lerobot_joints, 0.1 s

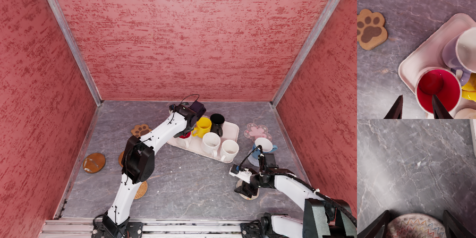R joints -1 71 25 -32 -29 -63, 200 -233 14, 21 46 -86, 91 -42 0, 74. L joints -38 128 121 -70 -27 -63, 425 62 132, 44 23 -87, 47 -88 0, 41. Camera -119 62 883, 63 0 -77, 0 -100 1
{"right_j1.pos": -1.2, "right_j2.pos": 70.7, "right_j3.pos": 25.4, "right_j4.pos": -31.5, "right_j5.pos": -29.1, "right_j6.pos": -63.3, "right_grip.pos": 78, "left_j1.pos": -38.5, "left_j2.pos": 128.1, "left_j3.pos": 120.9, "left_j4.pos": -69.7, "left_j5.pos": -27.0, "left_j6.pos": -63.2, "left_grip.pos": 43}

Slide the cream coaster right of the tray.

{"right_j1.pos": -15.9, "right_j2.pos": 74.2, "right_j3.pos": 29.2, "right_j4.pos": -41.6, "right_j5.pos": -26.1, "right_j6.pos": -81.0, "right_grip.pos": 78, "left_j1.pos": -38.4, "left_j2.pos": 128.3, "left_j3.pos": 120.8, "left_j4.pos": -69.7, "left_j5.pos": -26.9, "left_j6.pos": -63.1, "left_grip.pos": 42}
